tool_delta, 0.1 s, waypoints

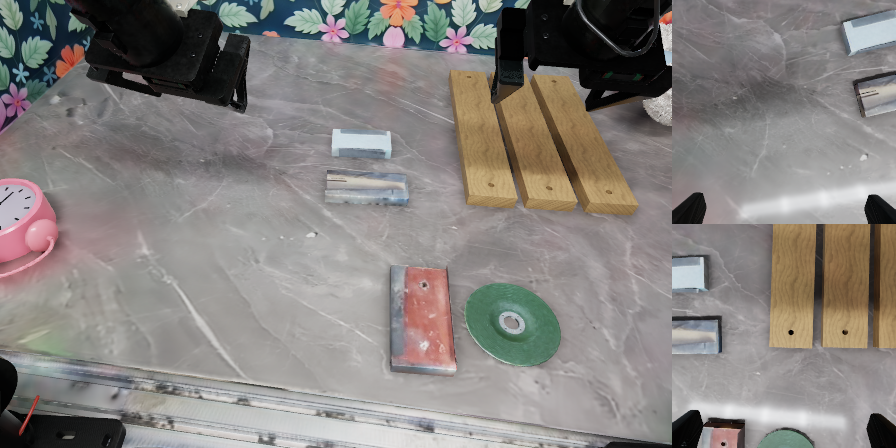R 212 233 397, 0 90 43, 100 3 -7, 92. L -135 246 408, 15 87 48, 96 0 -29, 92. Camera 419, 2 73 69, 100 -2 0

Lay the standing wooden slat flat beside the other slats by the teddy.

R488509499496498502501 L500500500500499500501
